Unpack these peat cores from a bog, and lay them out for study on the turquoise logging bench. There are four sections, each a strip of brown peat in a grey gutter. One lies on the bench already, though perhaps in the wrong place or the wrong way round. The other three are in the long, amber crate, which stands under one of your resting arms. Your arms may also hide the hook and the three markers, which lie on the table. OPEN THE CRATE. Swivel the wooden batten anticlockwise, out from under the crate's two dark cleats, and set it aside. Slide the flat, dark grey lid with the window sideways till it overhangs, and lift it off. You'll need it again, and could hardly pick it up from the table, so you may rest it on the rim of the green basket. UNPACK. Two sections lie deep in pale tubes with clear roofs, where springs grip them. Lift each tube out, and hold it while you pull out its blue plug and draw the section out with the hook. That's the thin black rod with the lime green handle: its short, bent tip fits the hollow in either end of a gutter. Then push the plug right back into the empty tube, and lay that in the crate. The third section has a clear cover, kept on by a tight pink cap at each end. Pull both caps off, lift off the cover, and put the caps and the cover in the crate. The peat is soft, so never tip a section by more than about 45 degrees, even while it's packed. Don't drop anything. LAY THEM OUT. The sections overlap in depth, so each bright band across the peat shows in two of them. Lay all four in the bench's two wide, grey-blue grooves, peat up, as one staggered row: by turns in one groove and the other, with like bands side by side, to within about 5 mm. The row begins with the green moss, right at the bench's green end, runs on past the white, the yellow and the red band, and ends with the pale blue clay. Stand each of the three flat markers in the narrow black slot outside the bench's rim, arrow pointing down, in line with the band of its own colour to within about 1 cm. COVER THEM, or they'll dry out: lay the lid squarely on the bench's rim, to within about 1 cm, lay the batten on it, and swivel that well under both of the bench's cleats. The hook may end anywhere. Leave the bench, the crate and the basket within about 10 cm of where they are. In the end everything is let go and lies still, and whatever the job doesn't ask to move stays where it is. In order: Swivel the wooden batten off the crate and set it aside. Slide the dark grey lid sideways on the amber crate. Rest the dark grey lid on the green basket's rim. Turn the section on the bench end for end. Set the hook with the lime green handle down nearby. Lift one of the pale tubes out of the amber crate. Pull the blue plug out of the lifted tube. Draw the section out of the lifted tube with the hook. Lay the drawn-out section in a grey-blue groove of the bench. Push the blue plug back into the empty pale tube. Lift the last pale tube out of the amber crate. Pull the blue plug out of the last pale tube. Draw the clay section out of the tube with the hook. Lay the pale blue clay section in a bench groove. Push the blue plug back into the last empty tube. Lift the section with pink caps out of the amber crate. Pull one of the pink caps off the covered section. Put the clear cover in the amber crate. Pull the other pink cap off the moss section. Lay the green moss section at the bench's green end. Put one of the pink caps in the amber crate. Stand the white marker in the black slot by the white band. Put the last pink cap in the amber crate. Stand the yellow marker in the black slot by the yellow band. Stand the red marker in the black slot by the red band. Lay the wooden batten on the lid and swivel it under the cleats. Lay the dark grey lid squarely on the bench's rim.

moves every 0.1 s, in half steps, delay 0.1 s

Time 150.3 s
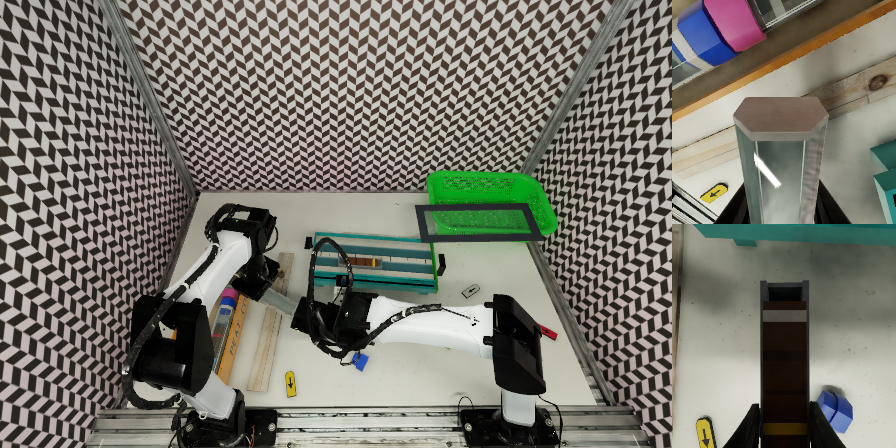C550 R503694333496590543600505498029 L456691352497600502552500586037

R511560507503560488490
R513560505503560486490
R518560504502558484490
R520558503502556484490
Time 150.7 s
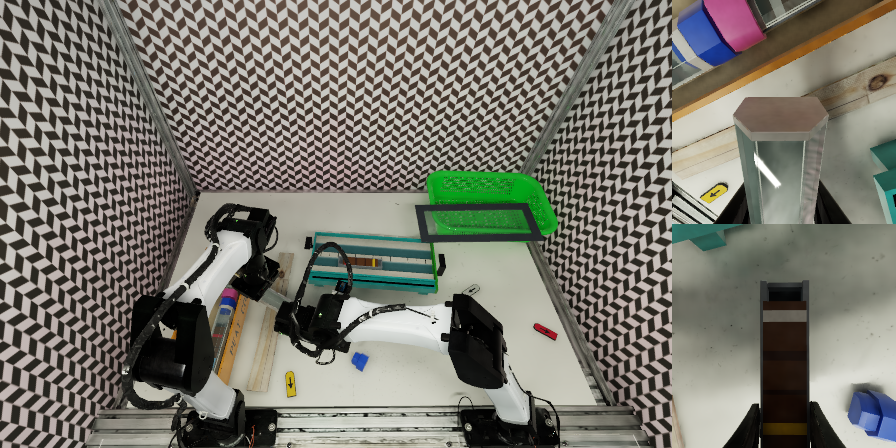C550 R498703335506591541595507470029 L456691352497600502552500586037

R531542499502542482490
R537540498502532482490
R540536497501524480490
R535532498500518482490
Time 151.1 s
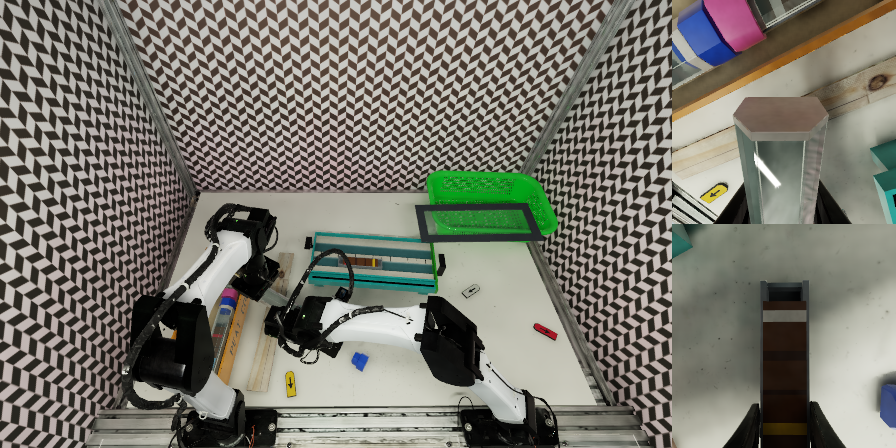C550 R496709335513591539587508452029 L456691352497600502552500586037

R535534498501512480490
R540534495501508480490
R538532497501504480490
R538530497500504482490
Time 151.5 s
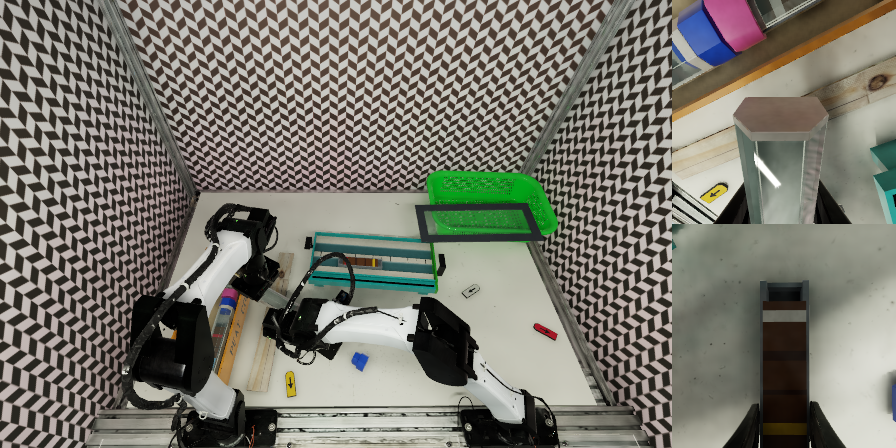C550 R496711335515591538584508447030 L456691352497600502552500586037

R538534497501502480490
R540538497501502480490
R540544497499502479490
R542542497499502479490
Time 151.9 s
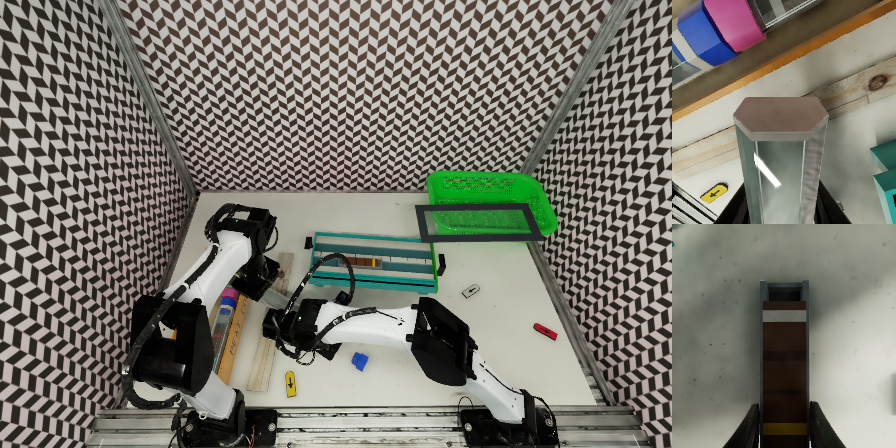C550 R495713335515591538584508447030 L456691352497600502552500586037

R540536497499502479490
R540530495499500479490
R540526495501500480490
R540526495499500479490
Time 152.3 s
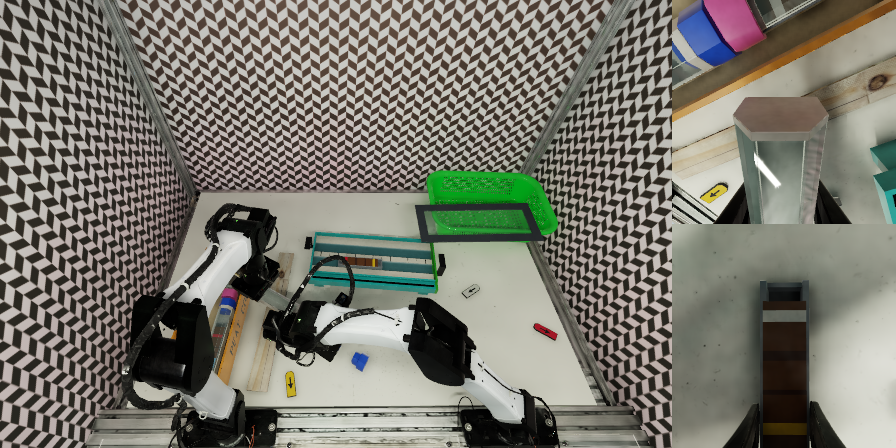C550 R495714335515591538584508447030 L456691352497600502552500586037

R542526495499500479490
R538520497500502482490
R530516495499500485490
R522512493498500489490
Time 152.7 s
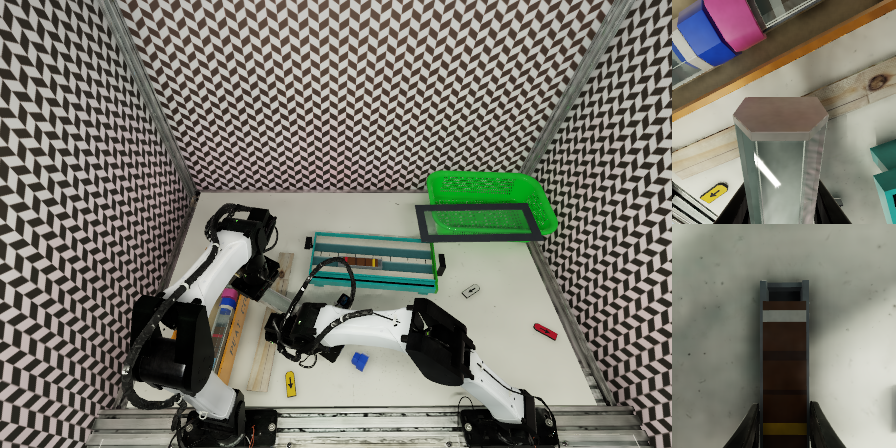C550 R498716336520590539584505447030 L456691352497600502552500586037

R514510495497502493490
R506508493
R499506494
R496504493
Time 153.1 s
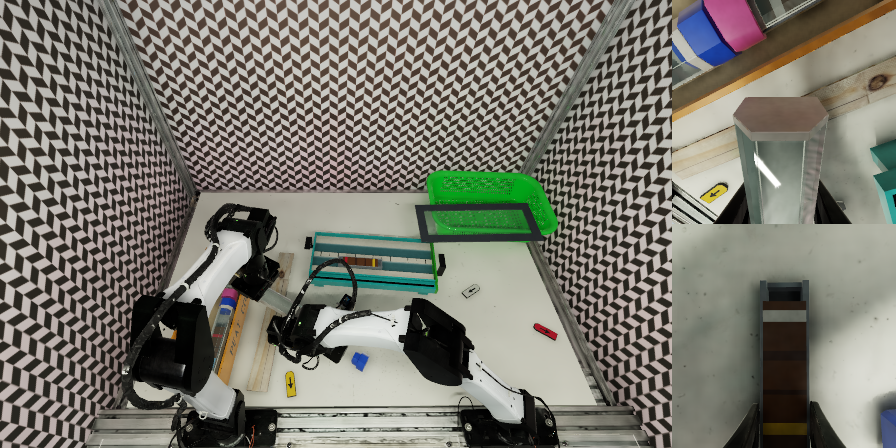C550 R501717336524589540584501446030 L456691352497600502552500586037

R495504495
R495504495
R495504497
R497504497
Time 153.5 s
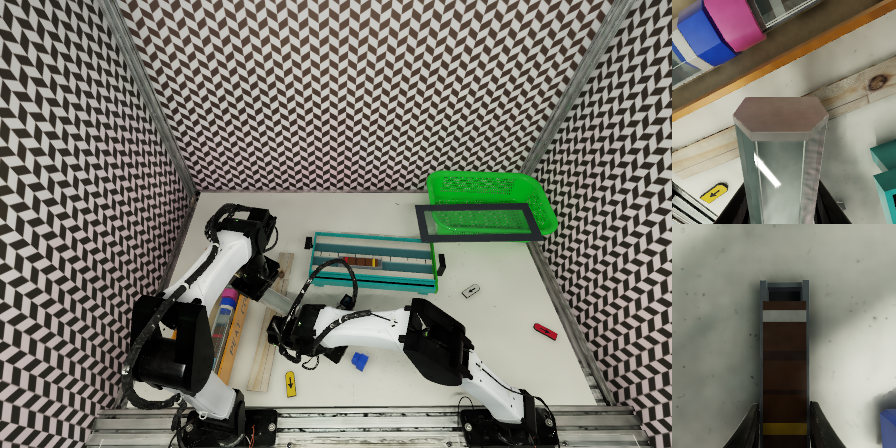C550 R501717336524589540584501446030 L456691352497600502552500586037

R497502497
R497504497
R495502497498500501526
R495502497498500501526
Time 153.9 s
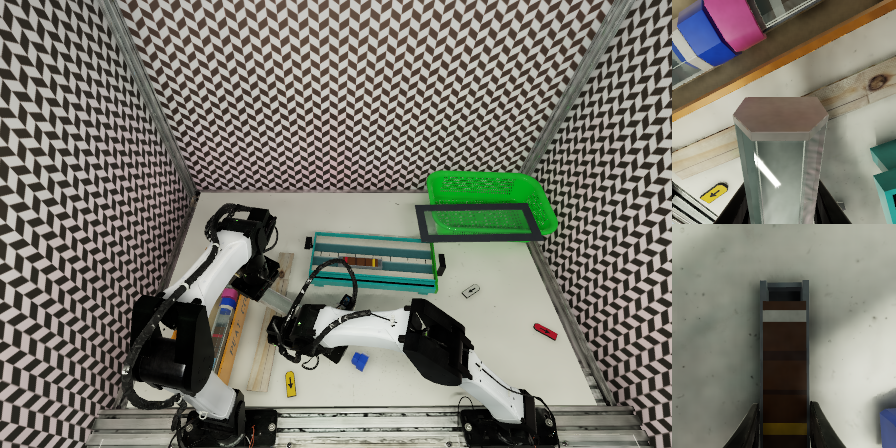C550 R501717335524589539584500446033 L456691352497600502552500586037

R496500501500498502518
R494492509
R494492509505498503500
R492492506505498503500
R492486506505498503500
R494482509
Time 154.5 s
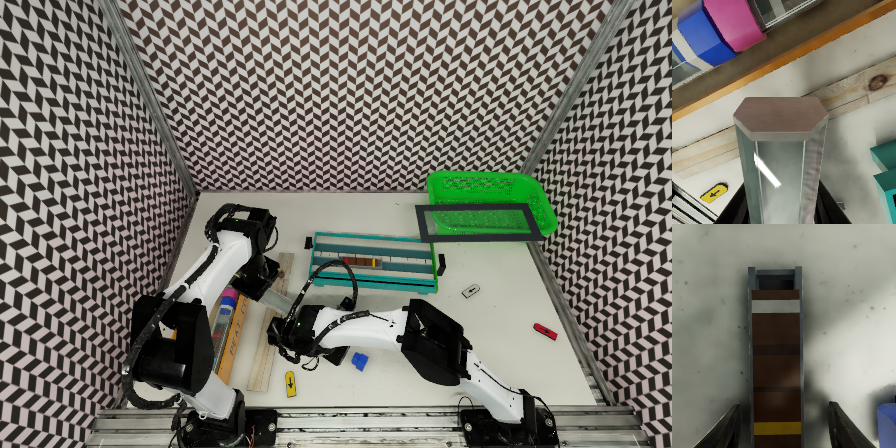C550 R501718334525590536584499445054 L456691352497600502552500586037

R498472508
R501464506
R501448504
R503434505
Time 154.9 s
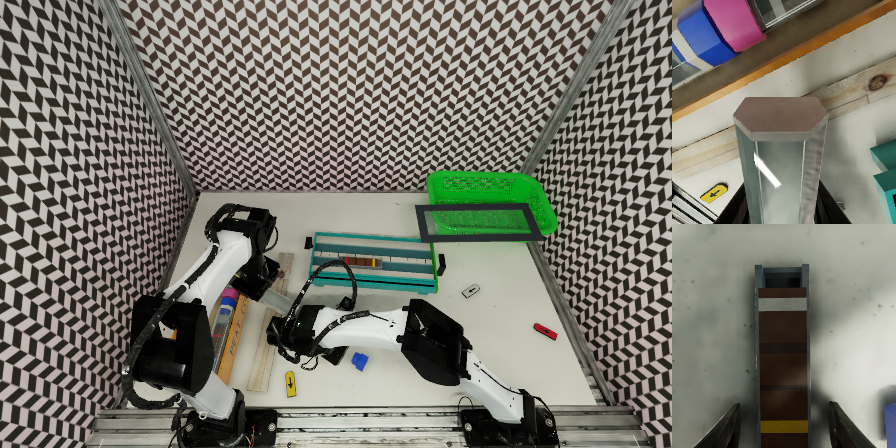C550 R500718334524590537584500445054 L456691352497600502552500586037

R509422506
R513416507
R515420508502488499500
R515426508502478499500
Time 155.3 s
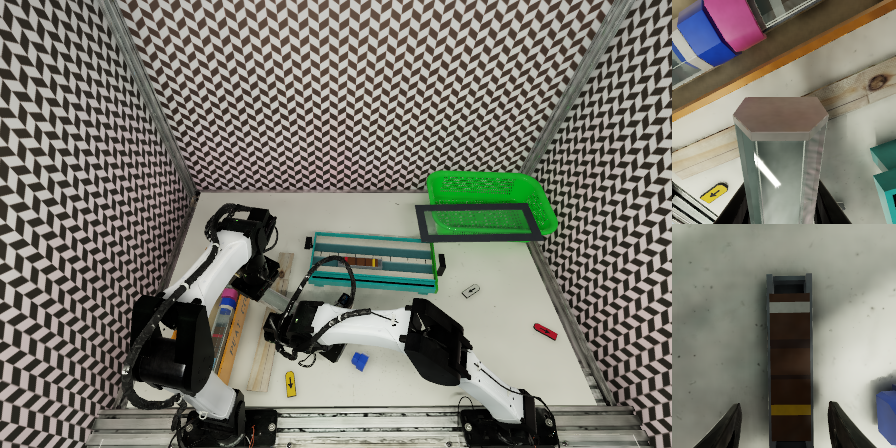C550 R499714335523590537584500446054 L456691352497600502552500586037

R513436507504462499500
R513448505504452499500
R506456508506444499496
R497458514508442502500
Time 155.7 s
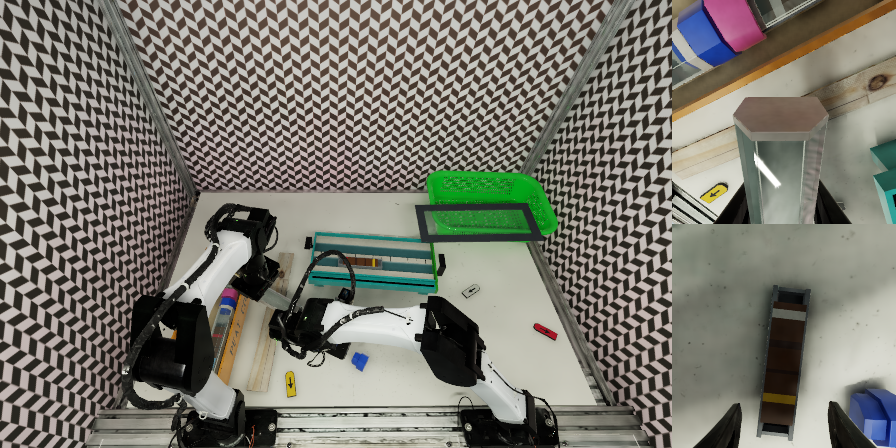C550 R502709334519591538591498460053 L456691352497600502552500586037

R490456516509440504500
R488456518511438507500
R488456518511438507500
R486454517510438509500
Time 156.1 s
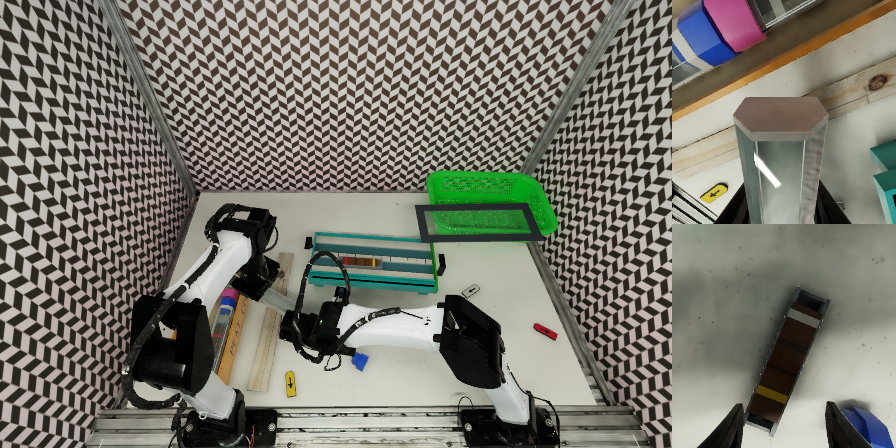C550 R503708333508591541599497487051 L456691352497600502552500586037

R483456519510440509500
R484458517508440508500
R482458514508438508500
R483460512508438508500
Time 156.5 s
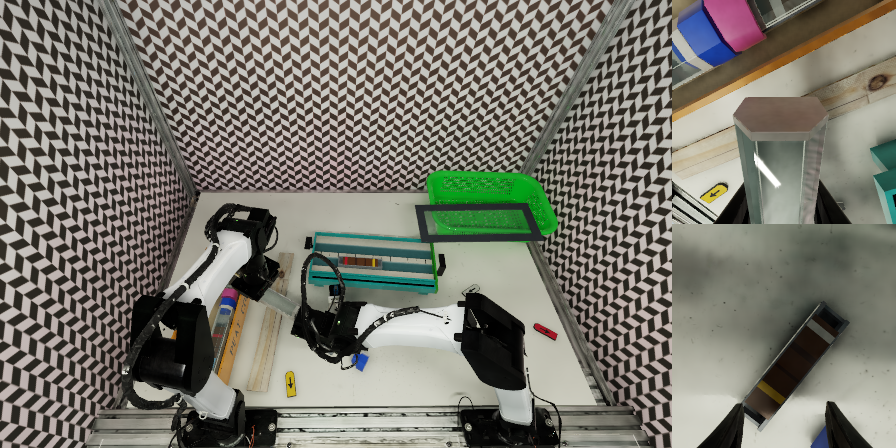C550 R503707334496591542599498515051 L456691352497600502552500586037

R485458511508438508500
R483458510508438510500
R483458510508438510500
R483458510508438510500
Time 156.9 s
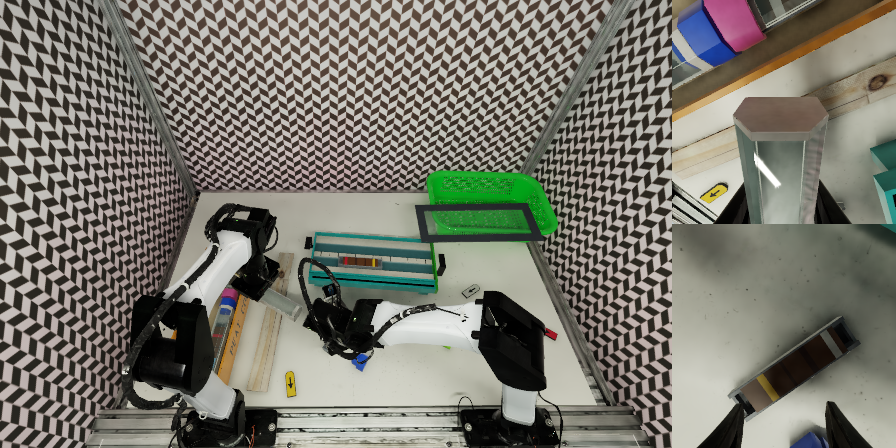C550 R503706335485591538591498542051 L456691352497600502552500586037

R483460510508438510500
R484460508508438510500
R484460507508436510500
R485460505507436512500
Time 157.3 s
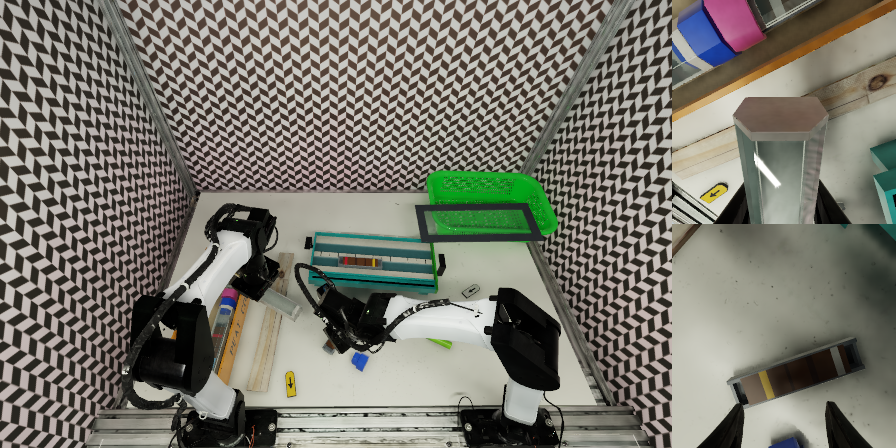C550 R504705335474591531576499565051 L456691352497600502552500586037

R485462505507436512500
R486462505507436512500
R487464503507436512500
R489464502507436512500
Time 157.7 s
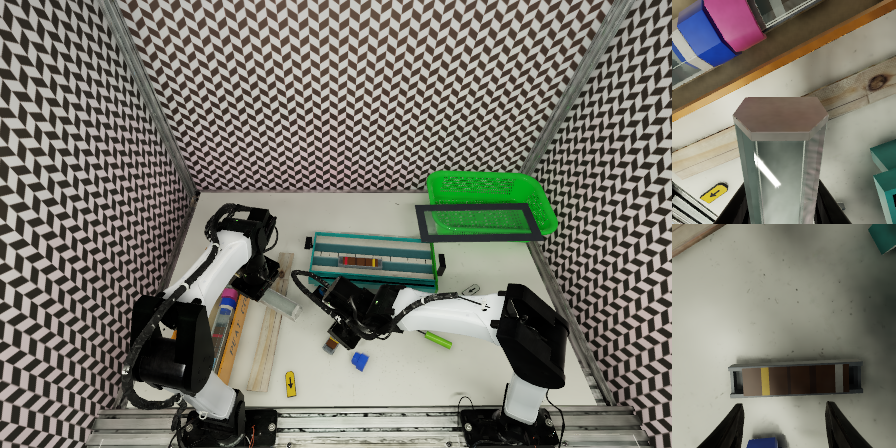C550 R504705336466591522555500584051 L456691352497600502552500586037

R490466500507436512500
R490468500507434512500
R490470498507434512500
R488470497508434510500
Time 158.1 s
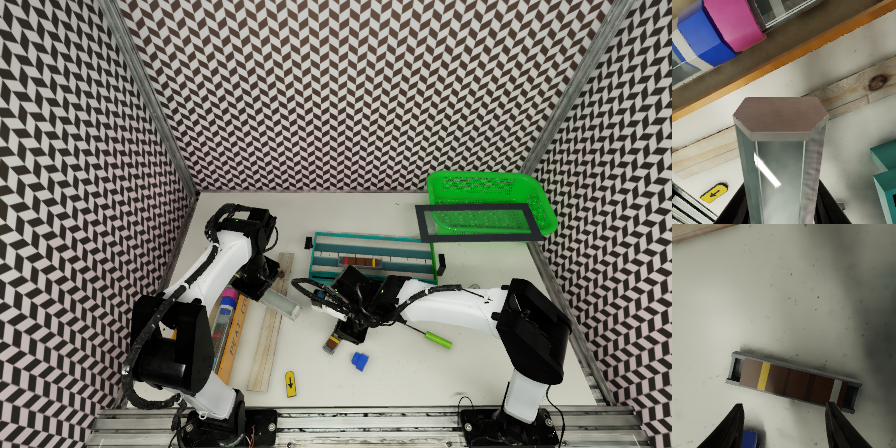C550 R504705337460591511529501596051 L456691352497600502552500586037

R488474497506434510500
R486478497504434509500
R491486496503436507500
R496490493501436504500
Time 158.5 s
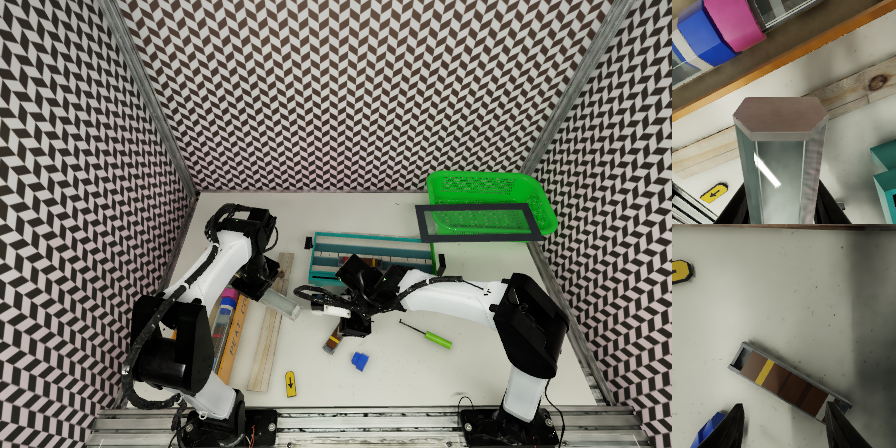C550 R504704338456590500500500600051 L456691352497600502552500586037

R496488491501436504500
R496488489501434506500
R499490487501434506500
R501490486499436506500
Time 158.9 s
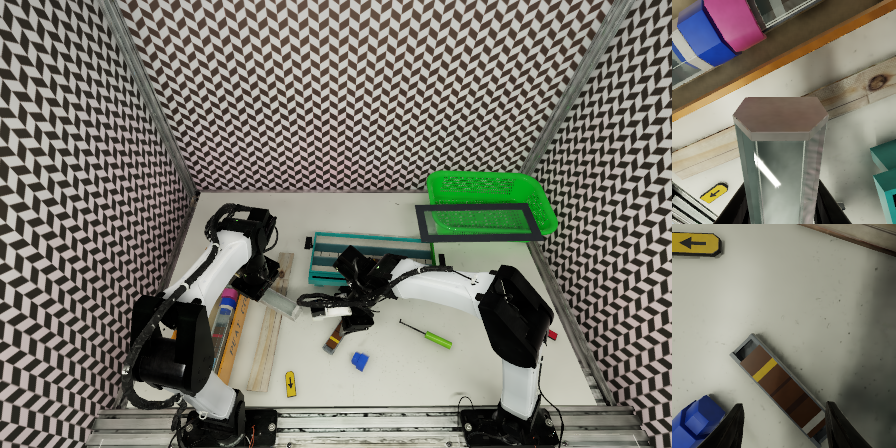C550 R503704339457589488472500596051 L456691352497600502552500586037

R504490484499436504500
R506490485497436503500
R506490485497436503500
R510492484495436503500
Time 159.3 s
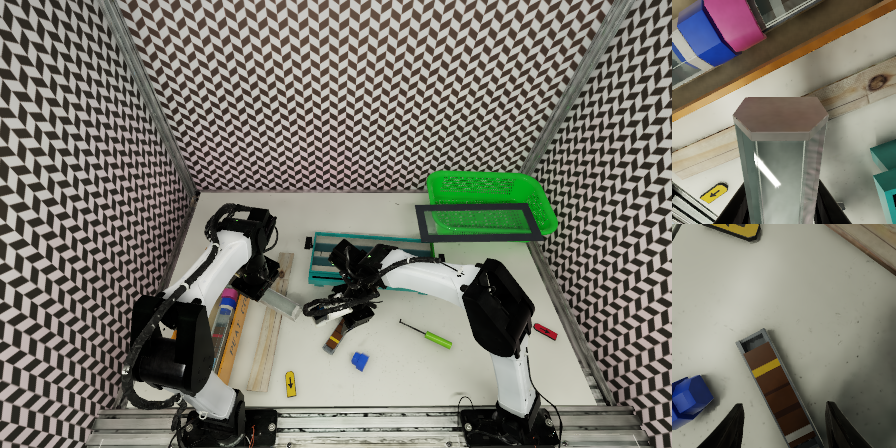C550 R503705339462589477445498584051 L456691352497600502552500586037

R513494480496438501500
R513494478494440501500
R513496478494454501500
R513500480492468500500
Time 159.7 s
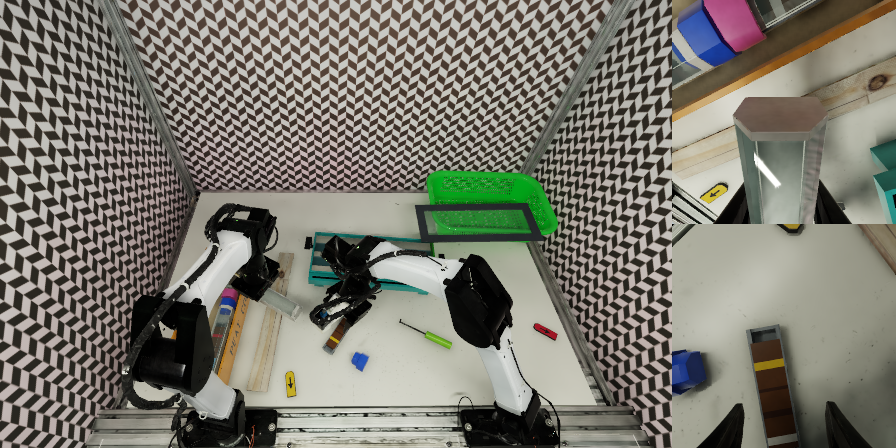C550 R502707339469590468424498565051 L456691352497600502552500586037

R515502481492480500500
R509502486494486501500
R507502489494488501500
R505498489494492501500
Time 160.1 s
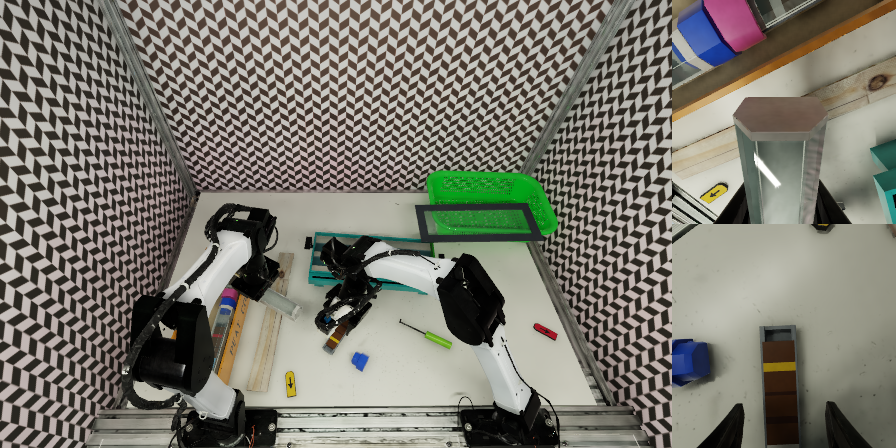C550 R504709338473589464418499557051 L456691352497600502552500586037

R504494491494494501500
R504488491494496501500
R504486491494498501500
R504486491494498501500
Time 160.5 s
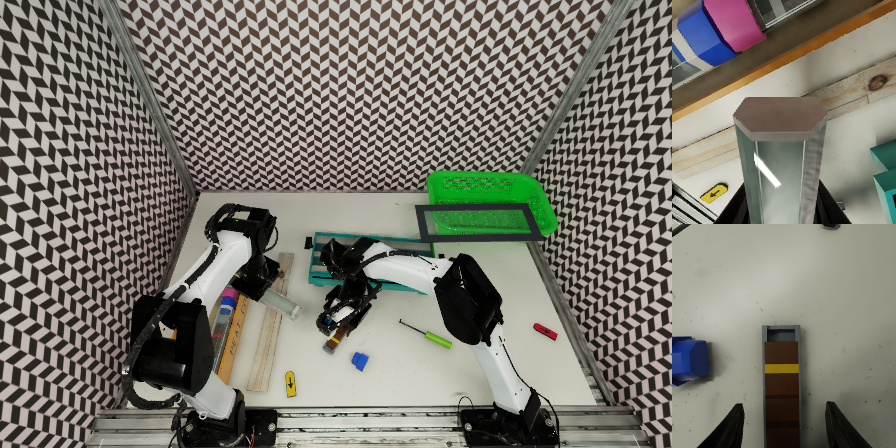C550 R504710338474589463416499555051 L456691352497600502552500586037

R504486491494498501500
R504488493
R501492494
R501494496
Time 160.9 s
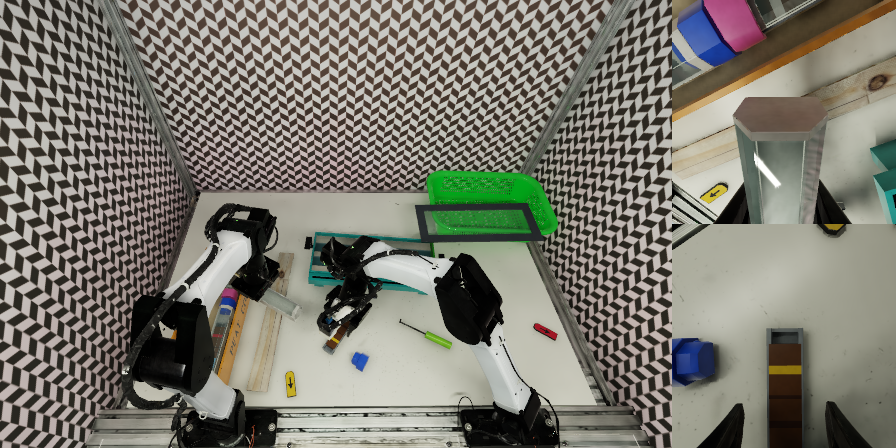C550 R504709337475589461416500554051 L456691352497600502552500586037

hold
hold
hold
hold
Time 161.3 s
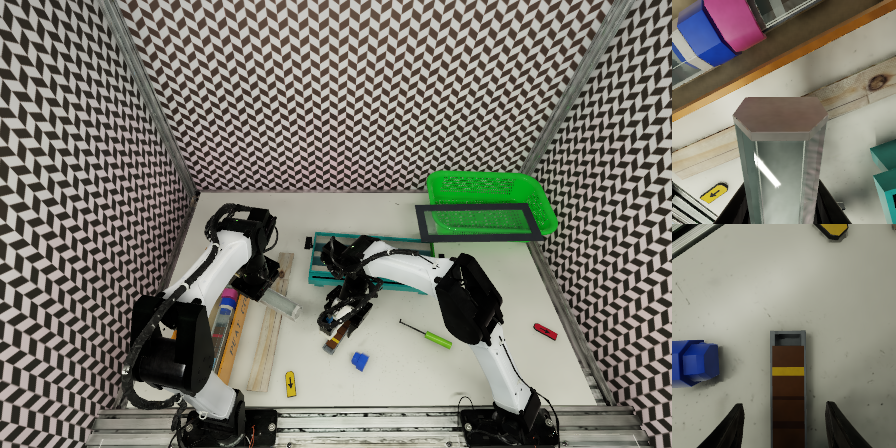C550 R504709337475588460416500554051 L456691352497600502552500586037

R501510506
R502520511
R500530510
R500536508
R497536505
R500534502
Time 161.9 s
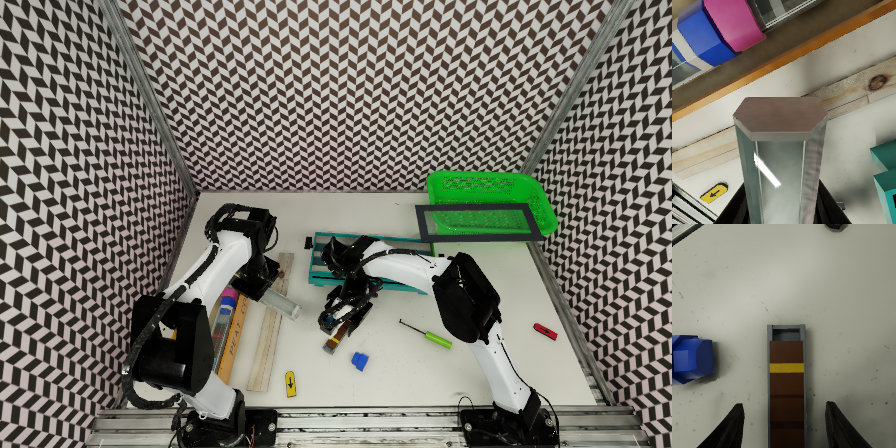C550 R505711338475588460416501554051 L456691352497600502552500586037

R500532502
R500534500
R500534500
R502532500
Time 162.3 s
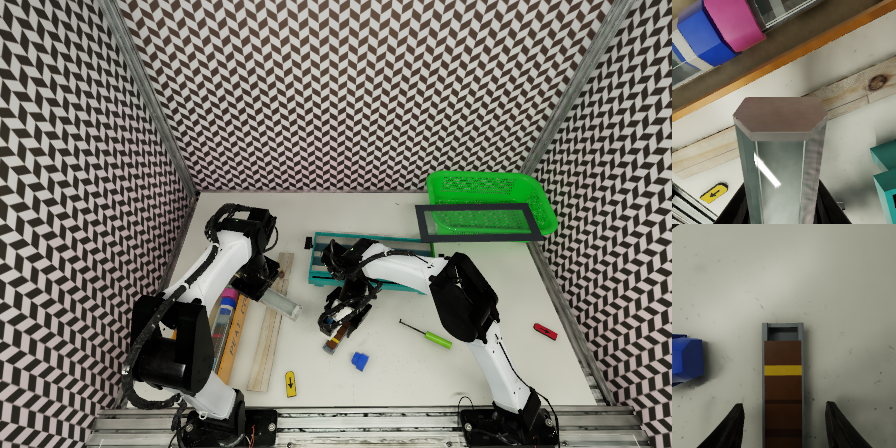C550 R504713338474588460416500554051 L456691352497600502552500586037

R502526499
R502522499
R502518499
R502516499
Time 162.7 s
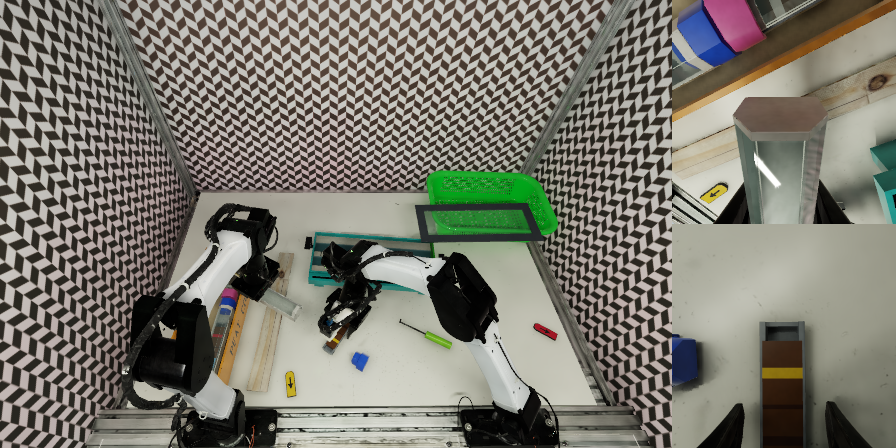C550 R504715338474588460416500554051 L456691352497600502552500586037

R502516499
R504516499
R502514499
R502510500
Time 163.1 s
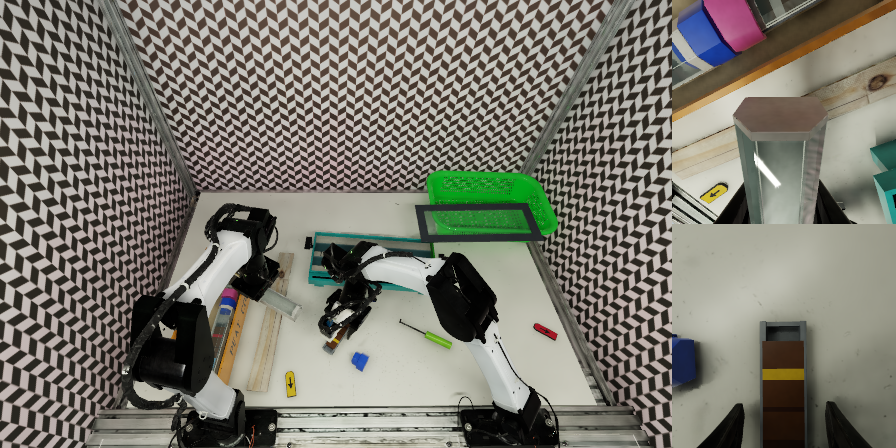C550 R504716338474588460416500554051 L456691352497600502552500586037

R500506500
hold
hold
hold
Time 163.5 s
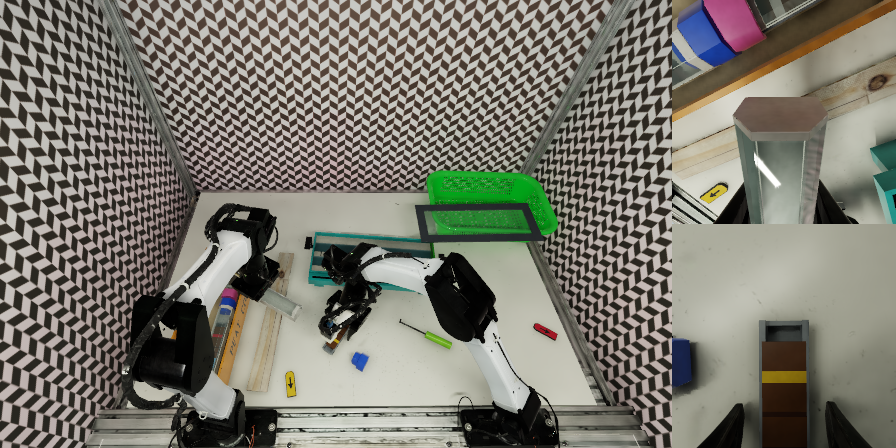C550 R504717338474588460416500554051 L456691352497600502552500586037

hold
R500498500500500500468
R502498500500500500468
R502498500500500500483
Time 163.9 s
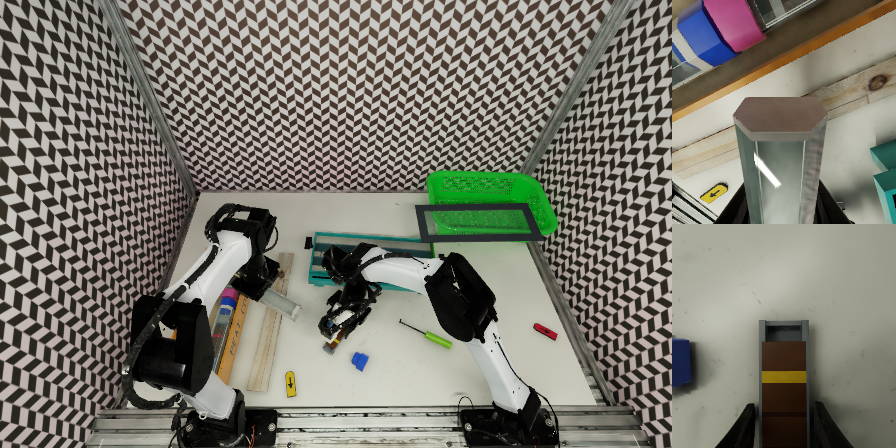C550 R504717338474588460416500554033 L456691352497600502552500586037

R500498500500500500489
R502498500500500500489
R500498500500500500489
R500492500
R502484500
R502470500
R502456500
R510446502502508500490
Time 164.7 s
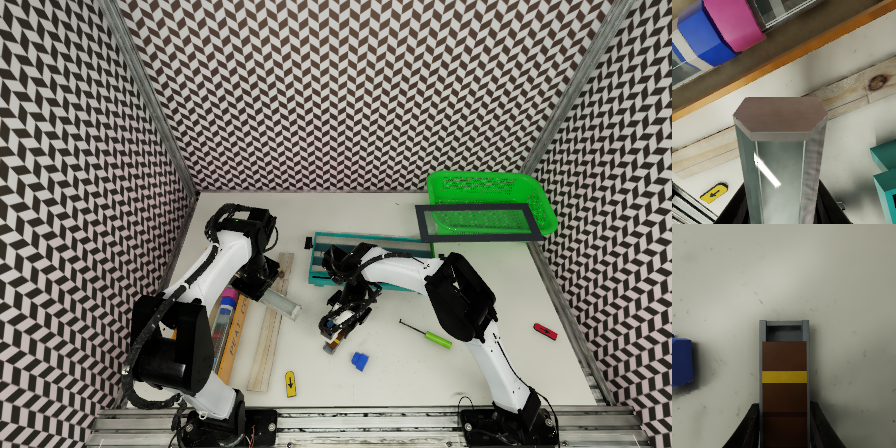C550 R505717338475588460416501554030 L456691352497600502552500586037

R515440508503516503490
R531426516503530503490
R543414520503544503490
R546410531505552505490
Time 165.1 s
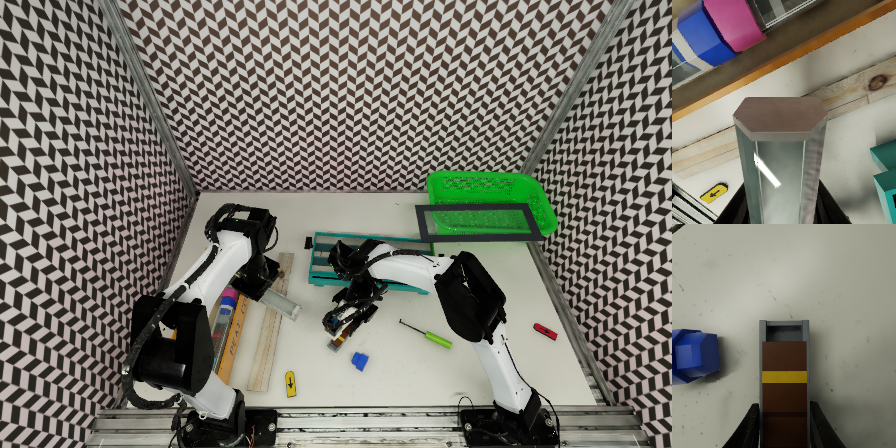C550 R509712338473588461420503560030 L456691352497600502552500586037

R544414539505556505490
R540422548505556505490
R541430553503558505490
R540436557503558505490
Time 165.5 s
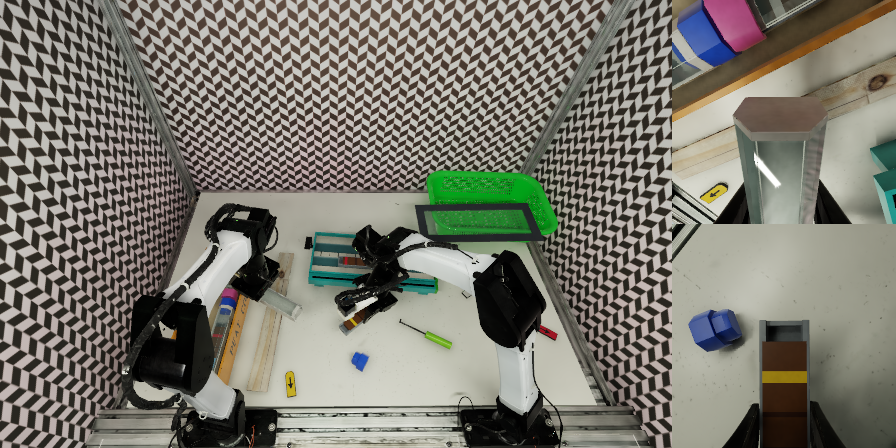C550 R518702344464588470439501579030 L456691352497600502552500586037

R542438559503558503490
R538440566505556503490
R537442570505556503490
R538448577505556503490
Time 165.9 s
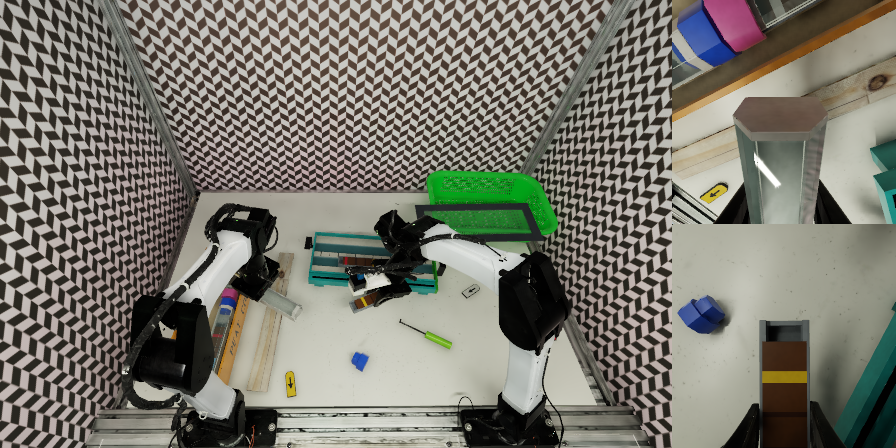C550 R526695352457588481463502593030 L456691352497600502552500586037

R536448582507558504490
R530448589509556504490
R525444596513556505490
R517448605513544505490
